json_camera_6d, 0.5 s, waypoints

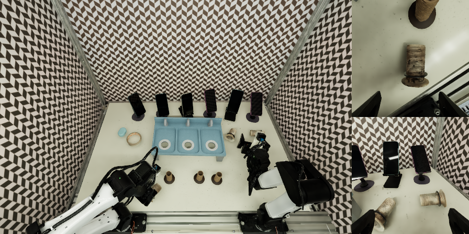R 396 109 892, 23 -69 69, 97 19 -14, 94. L -132 327 762, 16 46 88, 78 49 -39, 75. Camera 892, -1 -63 -78
{"right": {"position": [0.396, 0.109, 0.892], "rotation": [0.035, -0.702, -0.711, 0.972, 0.190, -0.140], "gripper": 0.094}, "left": {"position": [-0.132, 0.327, 0.762], "rotation": [0.607, -0.743, 0.280, 0.779, 0.488, -0.394], "gripper": 0.075}}

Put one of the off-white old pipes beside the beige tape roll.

{"right": {"position": [0.396, 0.109, 0.892], "rotation": [0.035, -0.702, -0.711, 0.972, 0.190, -0.140], "gripper": 0.094}, "left": {"position": [-0.139, 0.338, 0.760], "rotation": [0.615, -0.719, 0.325, 0.778, 0.486, -0.397], "gripper": 0.074}}
